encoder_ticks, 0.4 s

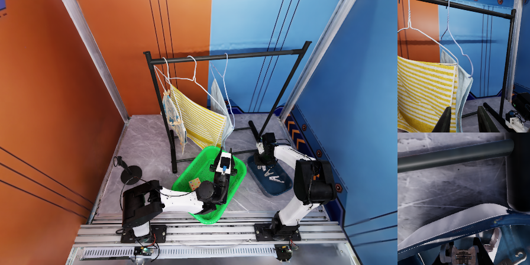R joints 1 99 59 -36 -1 1, 346 -299 33, 26 1 -96, 0 -100 -1, 24. L joints -76 98 53 80 -59 30, 236 -57 326, 93 -22 28, -23 -97 1, 32. Camera -129 54 877, 64 -1 -77, -1 -100 0
2054,3169,2719,1635,2041,2056,24,1188,3167,2656,2953,1375,2388,32

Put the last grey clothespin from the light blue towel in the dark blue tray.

2057,3168,2726,1609,2049,2057,44,1188,3167,2656,2953,1375,2388,32
